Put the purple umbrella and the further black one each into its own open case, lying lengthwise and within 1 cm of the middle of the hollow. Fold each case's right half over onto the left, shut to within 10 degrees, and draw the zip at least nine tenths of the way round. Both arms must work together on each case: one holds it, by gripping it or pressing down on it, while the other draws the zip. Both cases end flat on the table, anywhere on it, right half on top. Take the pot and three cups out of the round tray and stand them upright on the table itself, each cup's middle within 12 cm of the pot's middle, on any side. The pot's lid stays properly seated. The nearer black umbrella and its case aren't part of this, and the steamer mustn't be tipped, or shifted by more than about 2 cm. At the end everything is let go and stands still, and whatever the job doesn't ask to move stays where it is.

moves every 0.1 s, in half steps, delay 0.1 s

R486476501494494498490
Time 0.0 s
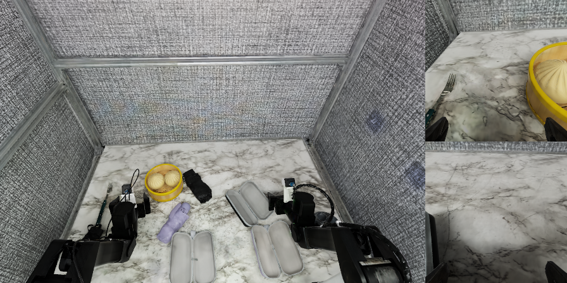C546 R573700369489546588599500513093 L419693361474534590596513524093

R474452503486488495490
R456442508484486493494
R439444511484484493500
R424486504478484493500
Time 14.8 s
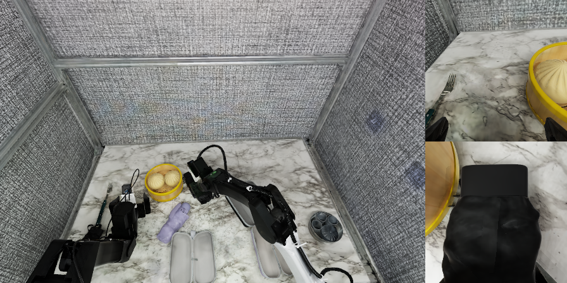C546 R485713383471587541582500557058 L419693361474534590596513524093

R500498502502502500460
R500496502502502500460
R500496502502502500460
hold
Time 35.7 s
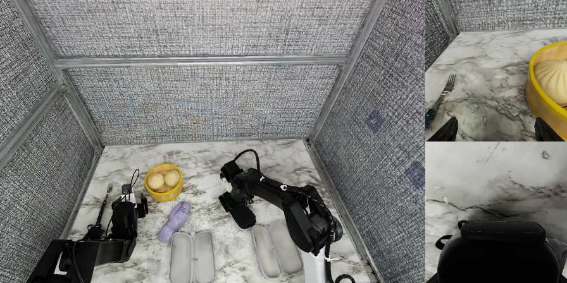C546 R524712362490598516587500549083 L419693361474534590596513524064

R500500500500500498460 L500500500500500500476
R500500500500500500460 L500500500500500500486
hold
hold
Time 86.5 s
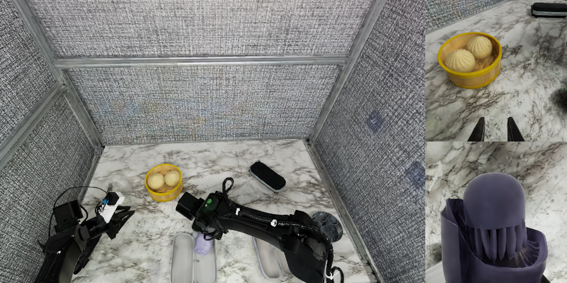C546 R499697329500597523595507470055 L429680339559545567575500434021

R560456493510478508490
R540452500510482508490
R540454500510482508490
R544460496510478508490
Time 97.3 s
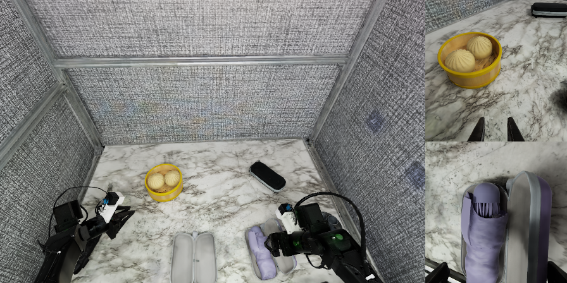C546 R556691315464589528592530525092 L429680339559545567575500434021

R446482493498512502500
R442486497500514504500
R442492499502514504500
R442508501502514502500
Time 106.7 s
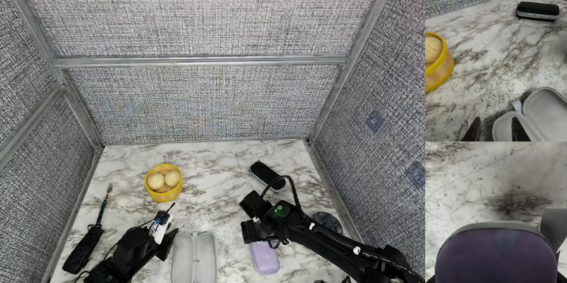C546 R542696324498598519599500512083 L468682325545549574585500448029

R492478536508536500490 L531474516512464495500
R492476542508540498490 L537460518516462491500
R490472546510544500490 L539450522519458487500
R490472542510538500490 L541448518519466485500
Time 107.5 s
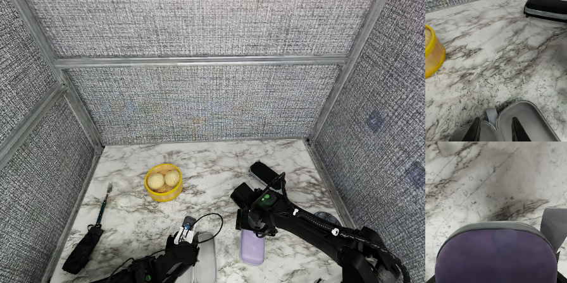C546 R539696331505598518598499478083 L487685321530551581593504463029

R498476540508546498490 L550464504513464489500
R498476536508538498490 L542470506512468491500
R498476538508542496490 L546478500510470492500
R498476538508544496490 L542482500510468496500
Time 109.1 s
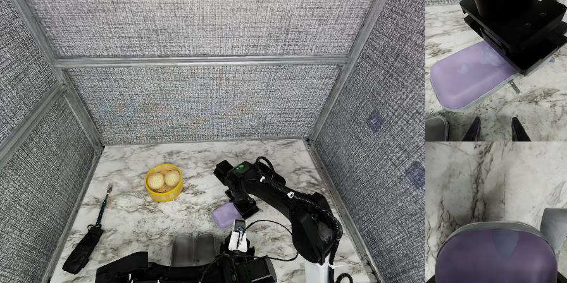C546 R531696350518598509550499413083 L522686321509549587599500490029

R511478513502522492490 L509490528510494500500
R509480514502520492490 L509492530510494502500
R509480514502520494490 L507494530510494502500
R511480513502520494490 L509494530510494502500
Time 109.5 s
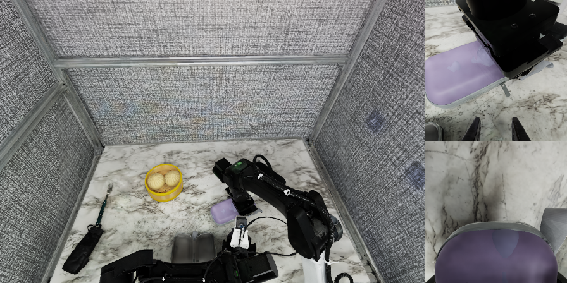C546 R531696351520598507541499409083 L524687324509548587600500491029

R511480513502520494490 L507496528510496502500
R509482512502516494490 L507494526508496502500
R510482508500512494490 L503492522508496502500
R510482504500508494490 L501492518508496502500
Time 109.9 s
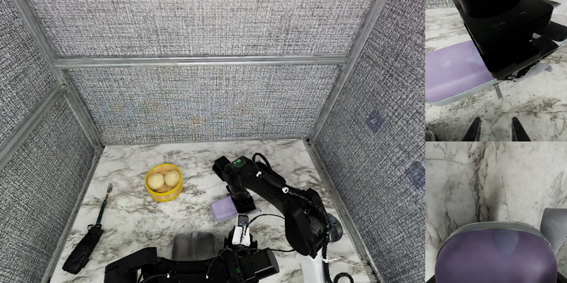C546 R531696353520598506534499406083 L525688326508547588600500491029

R510482502500506494490 L501492514508496502500
R510480502500504494490 L499494514506494502500
R510480502502504494490 L497494514506494502500
R510484504502502494490 L497494514506494502500
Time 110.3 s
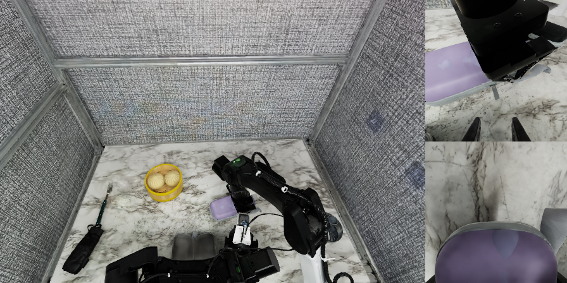C546 R531695353521598505533498405083 L526687327509547588600500490029

R510490500 L493494512506494502500
R508494500 L494494508506496502500
R504498502 L494494506506496502500
L496494504
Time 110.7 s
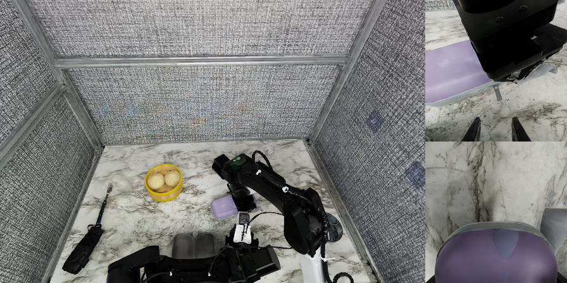C546 R532694353523597506532498405083 L526687328507546589600500492029

L498496502
hold
hold
hold
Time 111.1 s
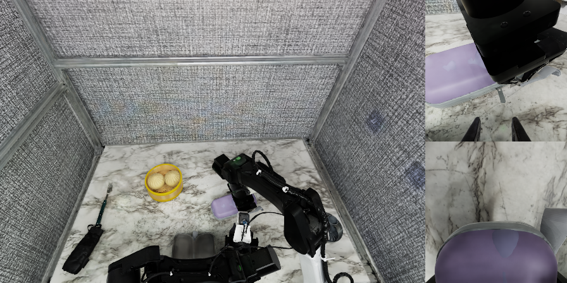C546 R532693353524597506532498405083 L525687328506544590600501493029

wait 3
L508506508
L513512517498496500500
L515518525
L513520527498494500500
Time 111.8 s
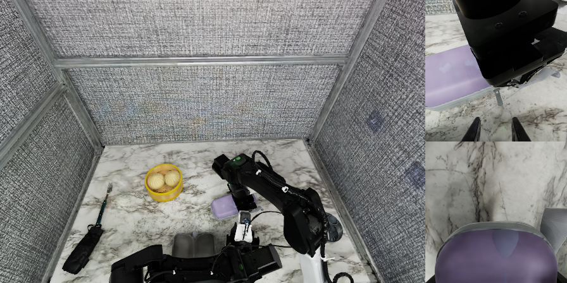C546 R533694353524597506532498405083 L527687330505544590600501494029

L503514516
L503510516
L501508514
L501510518
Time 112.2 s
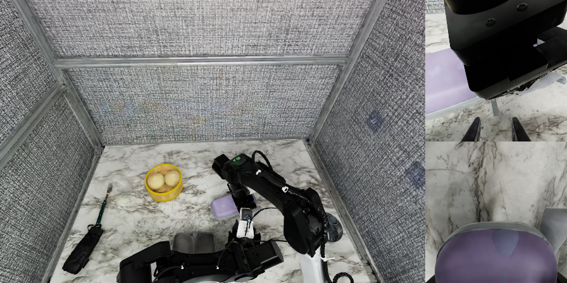C546 R532694353524597506532498405083 L527690333502544590600502496029

L503510512
L504510510
L506510510
L503512514
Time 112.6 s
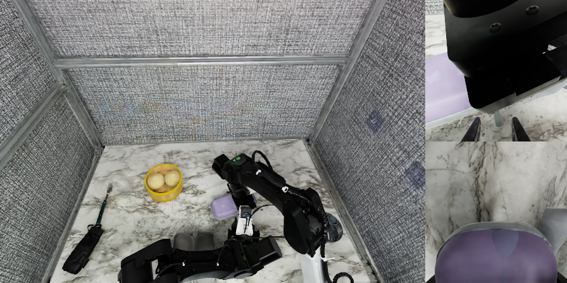C546 R532694353524597506532498405083 L527690335501544590600502497029

L503516512
L504514506
L506514500496504498500
L506512496496504498500
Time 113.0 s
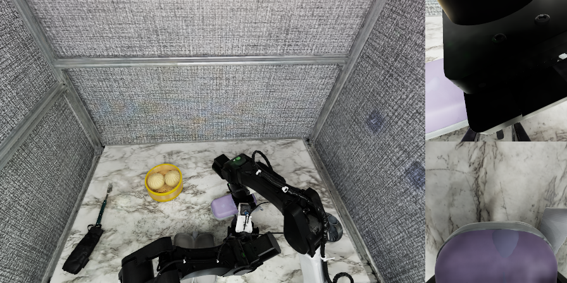C546 R532694353524597506532498405083 L527690338501543590600502498029

L504512496494504498500
L504514496494504498500
L504514496494504498500
L502512496
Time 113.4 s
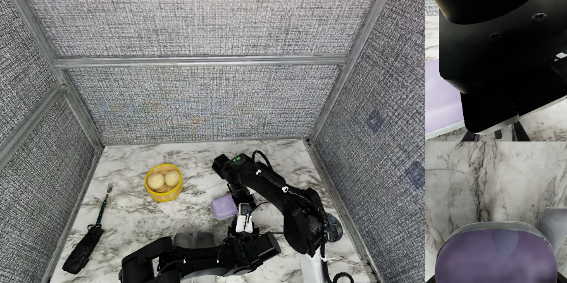C546 R532694353524597506532498405083 L527691338502543590600502497029

L500510496
L498510498
L496508498
L496506500
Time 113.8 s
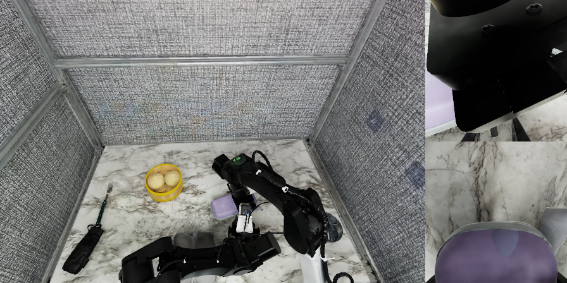C546 R532694353524597506532498405083 L528691337503545589600501496029

L496502500
hold
hold
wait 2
L500498500502500500470
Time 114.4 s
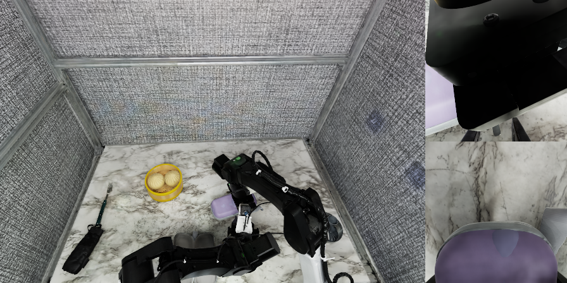C546 R532694353524597506532498405083 L527692337503545589600501496029

L500498500502500500470
L500498500502500500489
hold
hold
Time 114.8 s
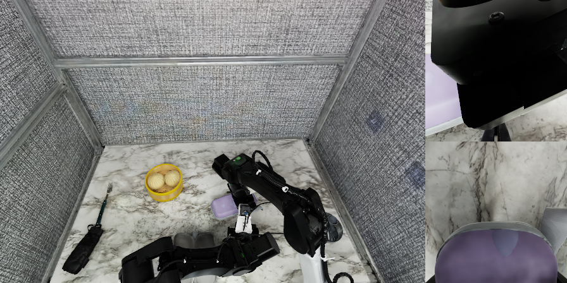C546 R533694353524597506532498405083 L527692337503545589600501496003

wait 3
L490498496
L478498493
R498500498500498502490 L465498486500504502497
R500498496 L457494482498506502497
R502496498498492500490 L453492480498512500497
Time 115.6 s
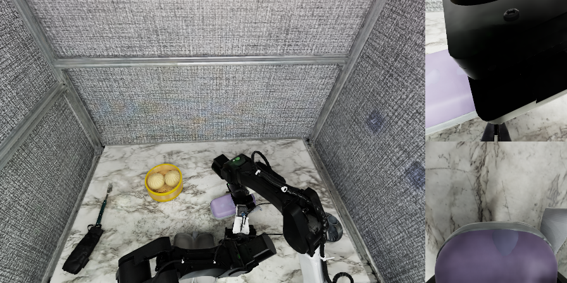C546 R531694354523597507531499405083 L524693337504544590600501495003

R508494502500488500490 L453492478498514500497
R510494510500486498490 L451492482498516500497
R509494516502482498490 L453494486500518500497
R509494526502478498490 L458492490500520500497
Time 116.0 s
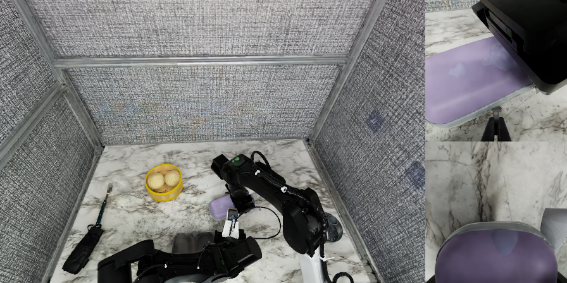C546 R530694353521598507535499406083 L517693334510545589599502488003

R508494534502472496490 L462492496498522498497
R506494542500462496490 L472492503498526498497
R500496544500452496490 L478494507498530498497
R496498544500446496490 L490494510496532498497
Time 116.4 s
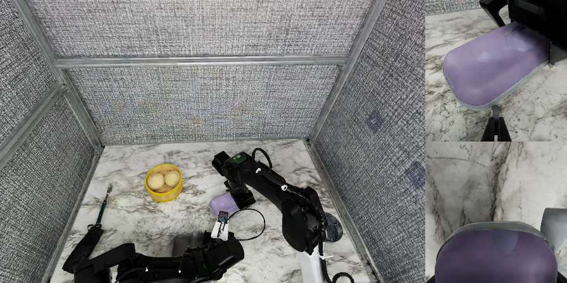C546 R530694358519598510546500411083 L510692333519544588597503477003

R494496542500442496490 L497494512496534496497
R490496542500440496490 L505494514496534496497
R486496541502438496490 L507494516498534496497
R482498537502436498490 L511494517498534496497
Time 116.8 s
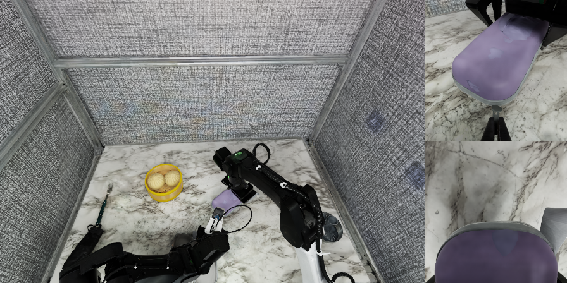C546 R529694365517598514566500425083 L508693335531545584593503464003

R480498535502436498490 L513494515496534496497
R476496535500436498490 L515492515496534496497
R472496535500438500490 L513492513496534498497
R470498535500438500490 L512494509498536498497
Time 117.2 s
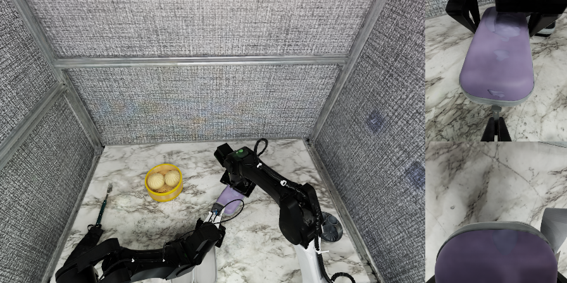C546 R528694370514597518584499446083 L509693339543545578587502451003

R469500529500438502490 L512496507498536498497
R469500527500438502490 L510496506498534498497
R467500524500438502490 L510496506498534498497
R465504522500438502490 L508500510498534498497
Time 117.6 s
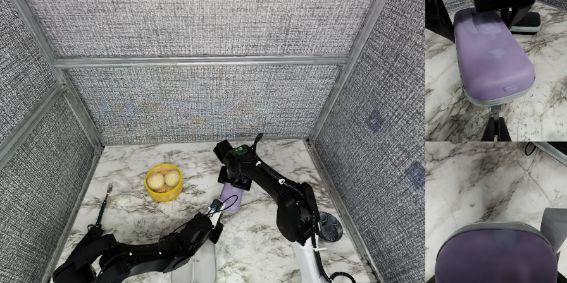C546 R525694374508597521596498471083 L509693341554545571579502439003

R465510522500438504490 L507506514498534498497
R469522519500440504490 L507518522498534498497
R471530519502444504490 L509528528498532498497
R475540515502450504490 L510536537498530498497
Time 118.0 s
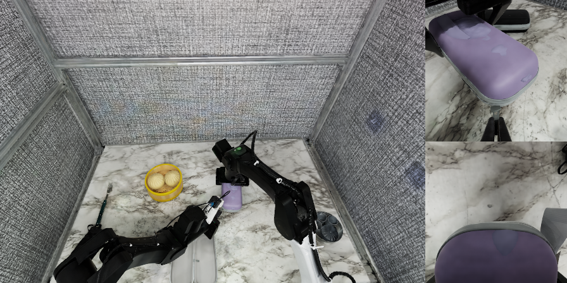C546 R522696377503597522600498497083 L509694344564545562570501428003

R478550507500458504490 L510544539496528498497
R480556501498464506490 L508550538496524498497
R478556499498468506490 L504550538496522498497
R482538499500476506490 L503534526496516500497
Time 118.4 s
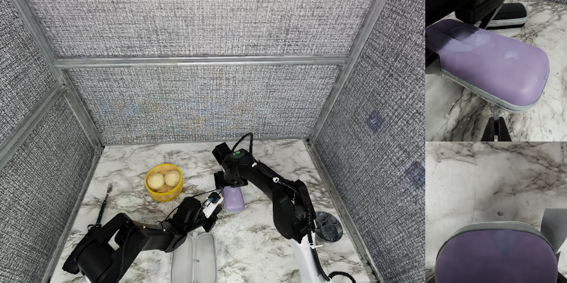C546 R520703378500597522599497516083 L510701351571545554560501420004

R482530501500480508490 L499526528496512500497
R484522499500482508490 L497520530498510500497
R486524499500484508490 L494520534498508498497
R486520497500488508490 L495516526496506498497
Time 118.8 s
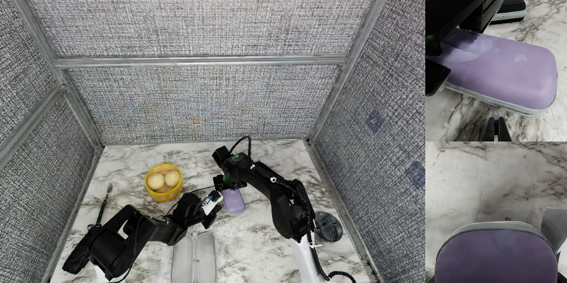C546 R519707378498597522597497524083 L510706355574545550555501416004

R486518495498490508490 L493514522496504498497
R486514497498492508490 L493512524
R486514497498494508490 L491512528
R488516495498494508490 L489512525
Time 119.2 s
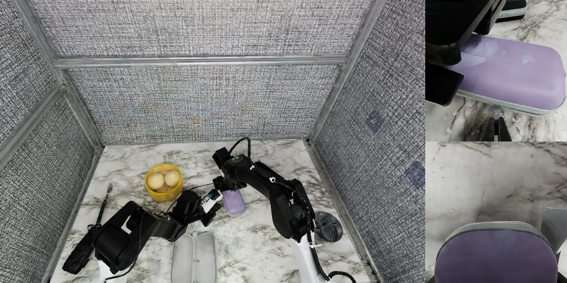C546 R519709378497597523596496528083 L510707357576545547552501415004

R488518493498496508490 L491514520
R488522493498496508490 L493518514
R488522495498496508490 L493518514
R488516497498496508490 L493514514
